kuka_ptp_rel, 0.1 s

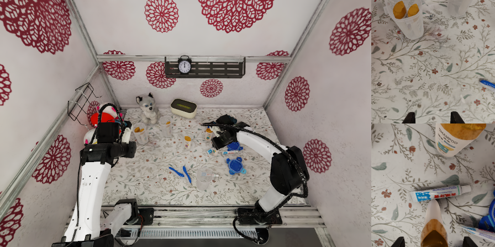R joints 24 99 74 -48 -2 -2, 347 -135 122, 30 16 -94, 48 -88 0, 48. L joints 3 57 67 -66 7 10, 240 302 261, 57 -8 -82, -14 -99 0, 31. Camera -130 53 879, 64 0 -77, 0 -100 0

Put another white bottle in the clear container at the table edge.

R: GRIP(48.3)
L: GRIP(30.5)
